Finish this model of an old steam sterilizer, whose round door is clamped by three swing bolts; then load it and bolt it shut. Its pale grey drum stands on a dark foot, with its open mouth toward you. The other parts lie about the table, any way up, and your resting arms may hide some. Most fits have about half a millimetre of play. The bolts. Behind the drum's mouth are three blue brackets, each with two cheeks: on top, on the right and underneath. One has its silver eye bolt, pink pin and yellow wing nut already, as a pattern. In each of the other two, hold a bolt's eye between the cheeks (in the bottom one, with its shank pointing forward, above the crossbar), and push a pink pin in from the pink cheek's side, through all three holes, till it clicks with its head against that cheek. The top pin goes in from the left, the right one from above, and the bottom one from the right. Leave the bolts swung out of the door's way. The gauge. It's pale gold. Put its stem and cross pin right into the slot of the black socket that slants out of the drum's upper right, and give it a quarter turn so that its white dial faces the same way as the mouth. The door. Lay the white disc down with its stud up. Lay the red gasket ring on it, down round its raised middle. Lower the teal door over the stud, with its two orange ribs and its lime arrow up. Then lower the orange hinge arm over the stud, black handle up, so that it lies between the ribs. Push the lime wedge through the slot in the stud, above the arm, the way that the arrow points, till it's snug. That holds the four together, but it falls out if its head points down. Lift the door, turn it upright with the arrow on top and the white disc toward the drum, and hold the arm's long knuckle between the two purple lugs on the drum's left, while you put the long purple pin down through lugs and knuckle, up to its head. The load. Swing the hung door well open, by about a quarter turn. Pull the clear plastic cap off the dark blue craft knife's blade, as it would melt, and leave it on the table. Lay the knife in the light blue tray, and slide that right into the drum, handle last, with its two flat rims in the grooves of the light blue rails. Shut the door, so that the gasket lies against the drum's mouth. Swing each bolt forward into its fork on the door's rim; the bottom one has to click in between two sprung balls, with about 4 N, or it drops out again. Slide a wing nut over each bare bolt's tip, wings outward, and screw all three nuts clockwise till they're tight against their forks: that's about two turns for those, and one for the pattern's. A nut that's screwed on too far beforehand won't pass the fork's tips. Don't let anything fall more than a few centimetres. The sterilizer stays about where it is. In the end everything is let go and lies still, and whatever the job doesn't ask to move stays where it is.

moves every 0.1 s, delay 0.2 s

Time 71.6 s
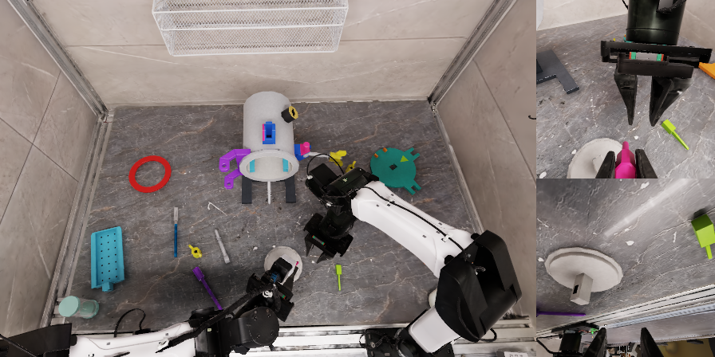C563 R525688292471588462580500439026 L510675284557539572580492441013

L458518486492499505490
L458521485491499504490
L463525485492500506490
L467528485488501506490
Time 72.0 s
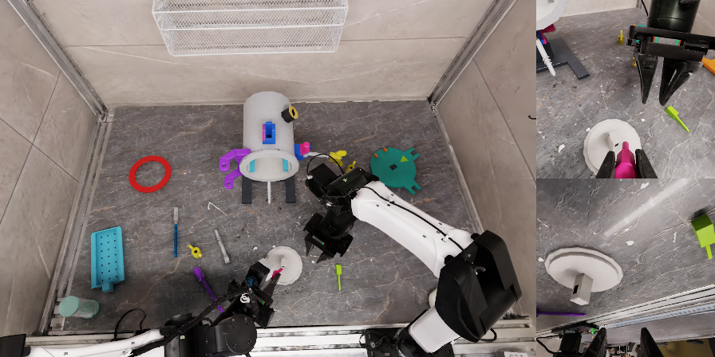C563 R525688292471588462580500439026 L500675280557541571581487443013

L469530486485502505490
L473526492480500504490
L477521499476498504490
L484514506473495504490
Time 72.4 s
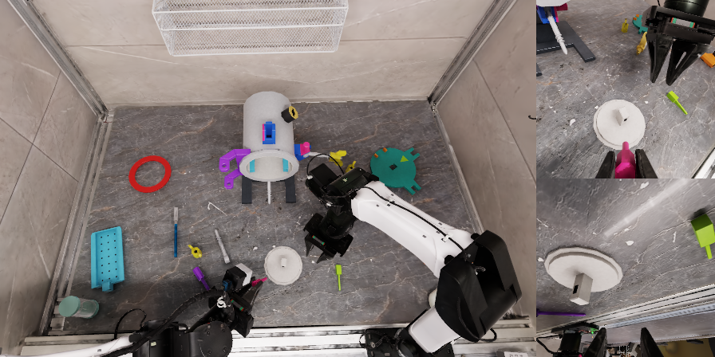C563 R525688292471588462580500439026 L491676276559545567580478444013

L489506507472495503490
L492497506471495499490
L491496504471495498490
L490496501471495496490
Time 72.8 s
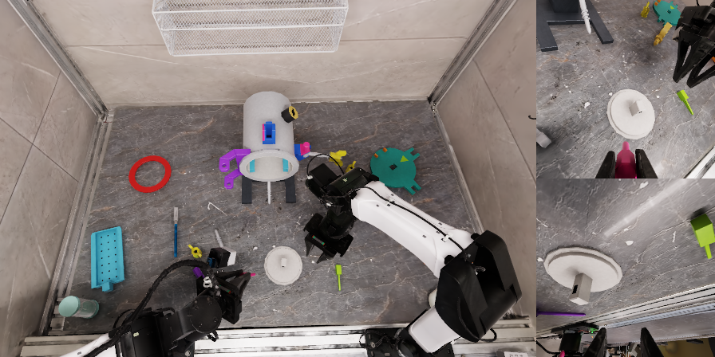C563 R525688291471588462580500439026 L485676281555557561584464458013

L490495498471495495490
L489493497471494494490
L489491496471494492490
L489488495471493491490
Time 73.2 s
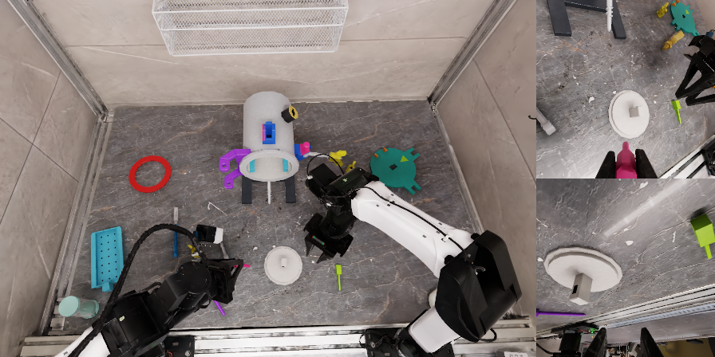C563 R525688291471588462580500439026 L481671286554566552583449477013

L490486493472494489490
R501500498499500500500 L491483492472494488490
R503499496498500499500 L491482491473493487490
R506495496497500498500 L491480490473493485490
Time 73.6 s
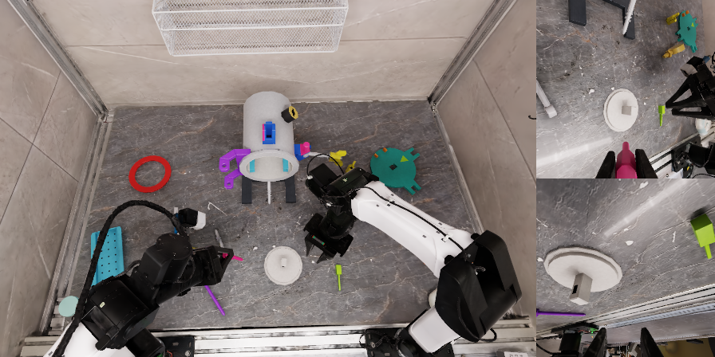C563 R525688291471588462580500439026 L476665289556570544578437500013

R508490497497500497500 L492478490474493484490
R507484507501499498500 L492475492476493483490
R504479516506499500500 L493472494477492482490
R495484509510495500500 L496470501479492481490
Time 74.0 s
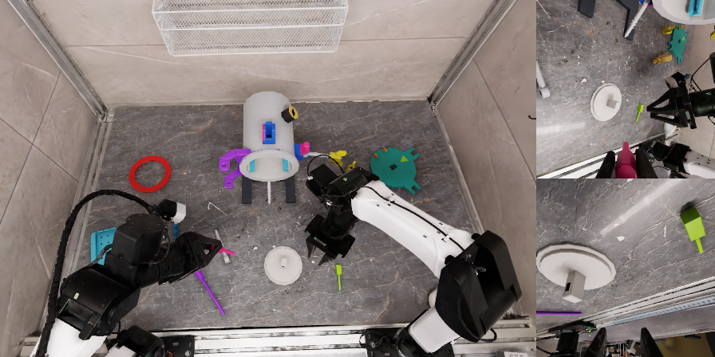C563 R526686290473587460580497439026 L471656291562568539566428521013

R488491497512491498500 L500468508480492481490
R489495492509491498500 L504477505484495485490
R485499483509489498500 L508480511484497487490
R486503478510489498500 L510483517483497487490
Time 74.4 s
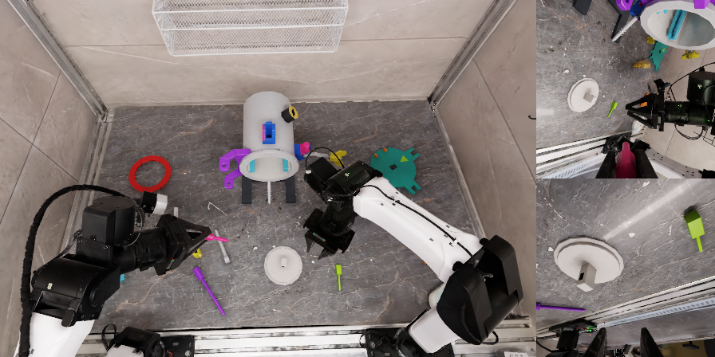C563 R524682291475590465583501444026 L468646295569562539549422539013

R486506472510488497500 L510478524483495487490
R484505475510486497500 L511479530483495487490
R483503486511487497500 L512481532483495487490
R483503494511487497500 L512481534483495486490
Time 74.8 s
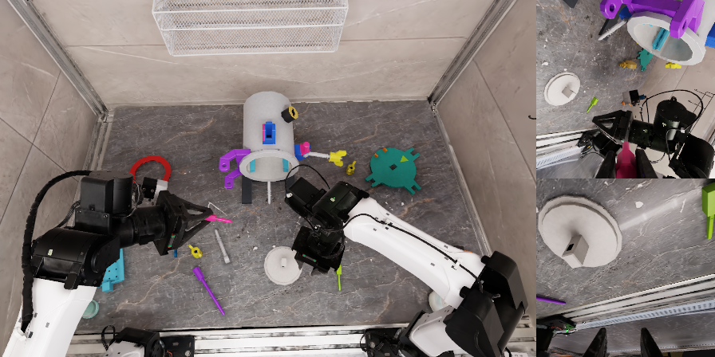C563 R519682281482593468591503458026 L469641304573559535538423551013

R478499506512487498500 L511484536483495486490
R471496517513487499500 L510487538483495486490
R469497524512487499500 L509488538483496486490
R470499523512485498500 L509491539483496486490
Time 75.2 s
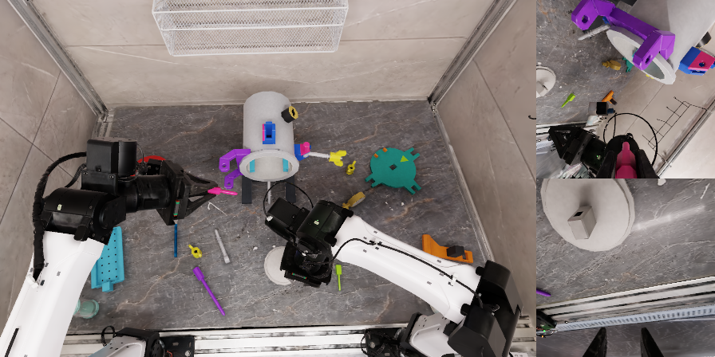C563 R513681277488596474596505472027 L471636316577555533525427564013

R472500521512484497500 L509493540483496486490
R472500520512484497500 L508496539483496486490
R470501520512483496500 L506500540483496487490
R469502519512483496500 L504503541483496488490
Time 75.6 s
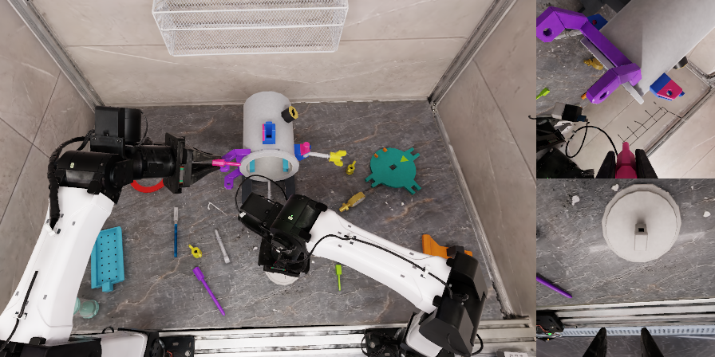C563 R502679283489598483599508486027 L473633330580551531513434574013

R471503517511484496500 L504504537485497489490
R469505516513482496500 L503506530487498491490
R466505516514480495500 L503507522488499492490
R472506514512484496500 L503505514490500493490
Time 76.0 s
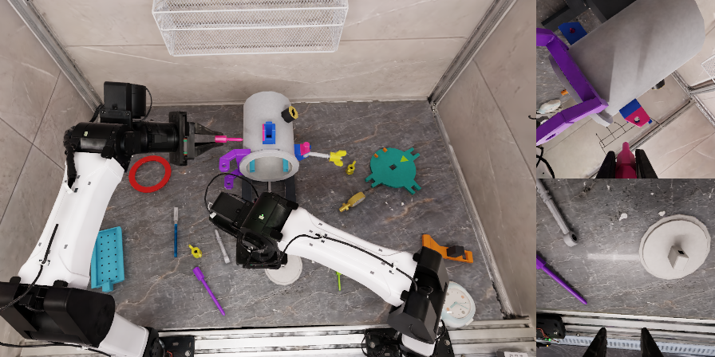C563 R491677287492599492600508502027 L473634344583547530503443582013

R470508512512484496500 L502503507492501495490
R469509512513483496500 L503503502494501496490
R470508512512485497500 L502503500495501496490
R466512511512486500500 L502505499494502496490
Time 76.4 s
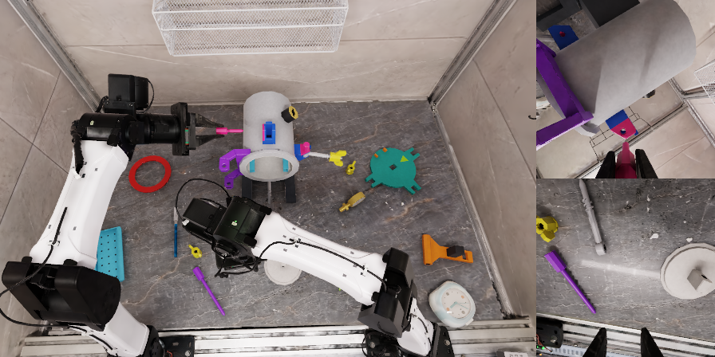C563 R481677289493600502598506519027 L473635349584546530499446584013

R465515512512486501500 L502505498495502497490
R465515514511488502500 L502506498494502497490
R469525521510490502500 L502506499495501497490
R477533526508493501500 L501506499495501498490
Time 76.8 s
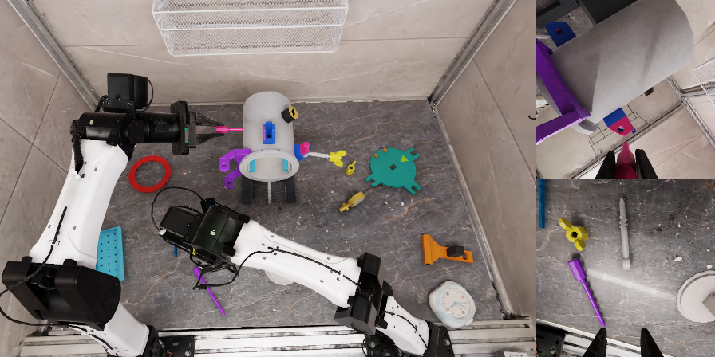C563 R471678290491599510594505533027 L473634349584545530498446584013

R482534528506495501500 L501504499497501499490
R489535526505497500500 L500502499
R495534526504499498500
R499531523503499498500
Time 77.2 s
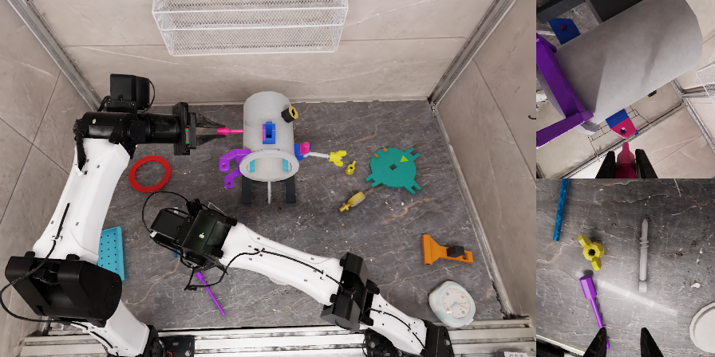C563 R465684293489598514591505541027 L473636349586544527498450587013

R498528520503499499500 L500498500
R498526517503499499500
R497523515
R496518513503499500500
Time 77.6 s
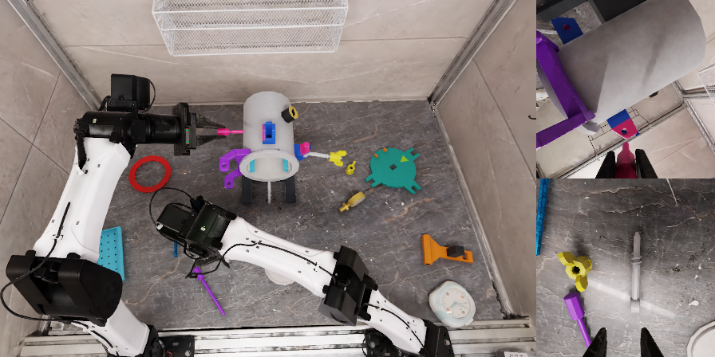C563 R466690298491599514591503541027 L473636349586544526498451587013

R497518512
R499519512502500498500
R500521513
R501521513
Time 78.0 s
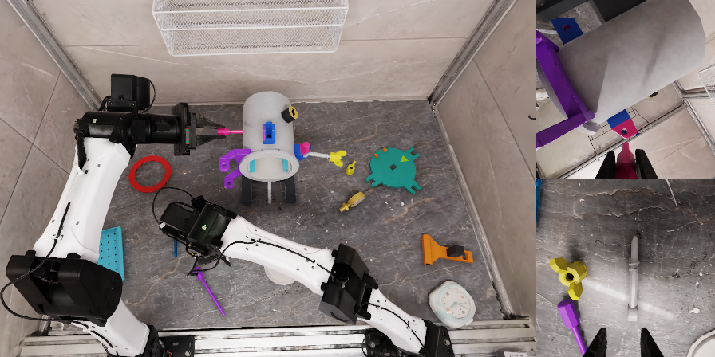C563 R466692299491599514591503541027 L473636349586544526498451587013

R500519512
R499517510
R497515509
R497514508
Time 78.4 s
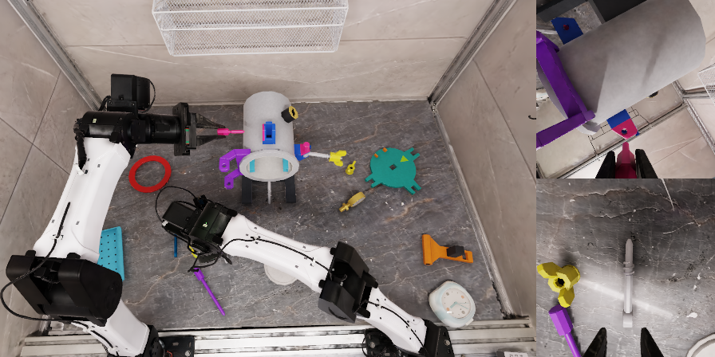C563 R467694300492599514591502541027 L473636349586544526498451587013

R498514508
R499513507
R500511506
R500505504
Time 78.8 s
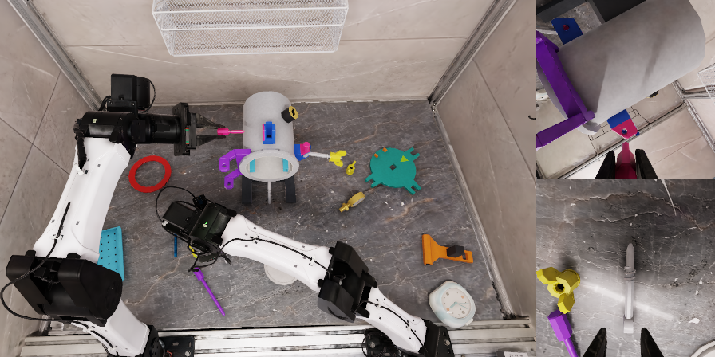C563 R466696301492599515591502541027 L473636349586544526498451587013

hold
R499498500
R500498499
hold
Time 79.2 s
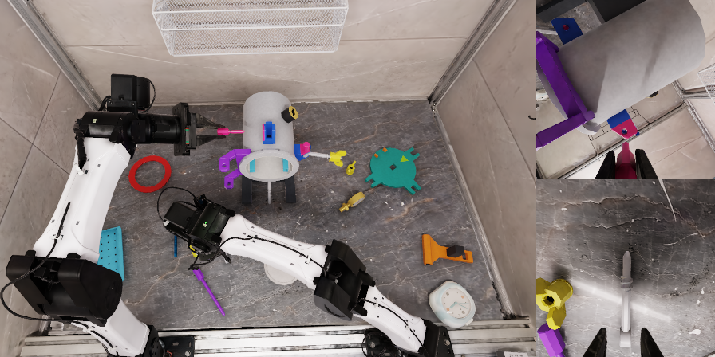C563 R466698303493598516591500541027 L473636349586544526498451587013

R500498499
R500498499
R500498499
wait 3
R497506503
R495513507501500502500
R493516508
R495520508
R497520506
R499519504
